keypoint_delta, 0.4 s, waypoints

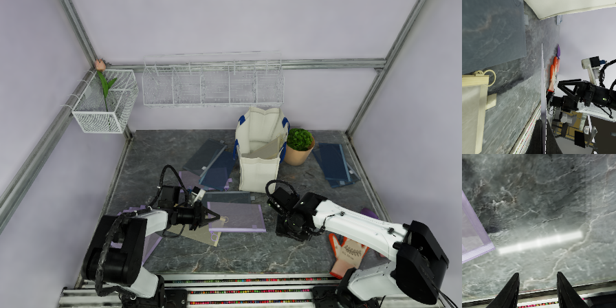R 198 811 304, -1 99 13, 97 4 -23, 41. L -51 805 357, 93 34 10, 34 -94 4, 2. Camera 900, 0 78 63, 100 0 0

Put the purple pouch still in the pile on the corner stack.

R448511481441456559433503539 L377516440463464614472457614
